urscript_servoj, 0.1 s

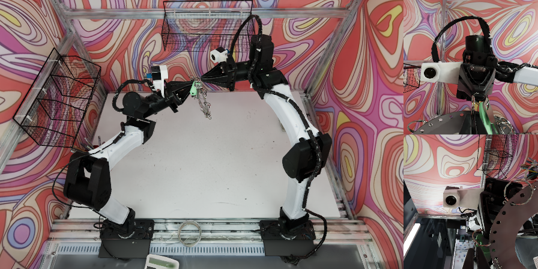R joints 20 110 117 -12 -82 81, 355 2 455, -22 98 -2, 5 -1 -100, 2. L joints -19 89 62 59 50 -31, 349 44 432, 26 -90 34, -96 -25 9, 2. Camera -184 -1 937, 56 2 -83, 1 -100 -2
servoj([0.3504, 1.9198, 2.0403, -0.2173, -1.4393, 1.4131]) # right
rq_move(250) # right
servoj([-0.3338, 1.5471, 1.0854, 1.0284, 0.8745, -0.5412]) # left
rq_move(249) # left

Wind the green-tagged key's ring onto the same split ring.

servoj([0.3454, 1.9372, 2.0212, -0.2670, -1.4523, 1.4022]) # right
rq_move(255) # right
servoj([-0.3343, 1.5451, 1.0890, 1.0689, 0.8413, -0.5457]) # left
rq_move(255) # left
